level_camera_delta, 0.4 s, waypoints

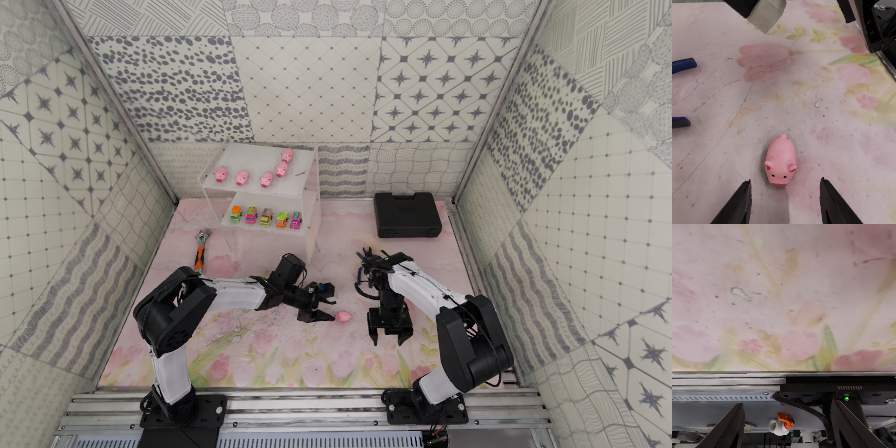R 142 814 264, 1 92 -38, 100 0 1, 62. L -10 844 362, 83 54 -10, -11 -1 -99, 49. Camera 903, 0 77 63, 100 -1 0

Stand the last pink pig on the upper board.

R500500500500500500501 L533537508504508498500
